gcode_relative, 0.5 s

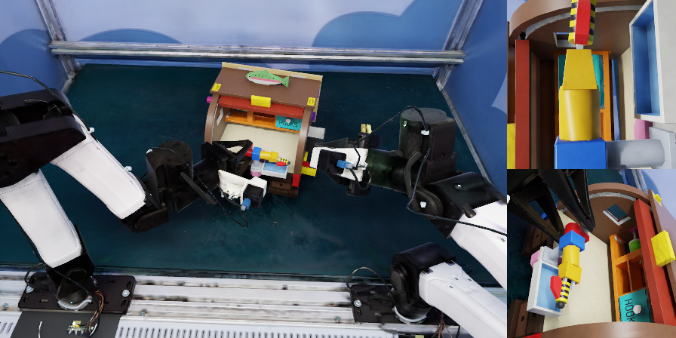R 184 -138 203, 55 77 -33, 65 -14 75, 28. L 251 4 139, 73 -68 -9, -7 5 -100, 38. Camera -296 -34 686, 67 3 -74, 4 -100 0

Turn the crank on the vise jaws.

T1 G91 G1 X0.0 Y0.0 Z0.0 A0.0 B0.0 C0.0 S28.1
T2 G91 G1 X-0.6 Y1.3 Z-9.4 A1.6 B2.1 C0.1 S0.0
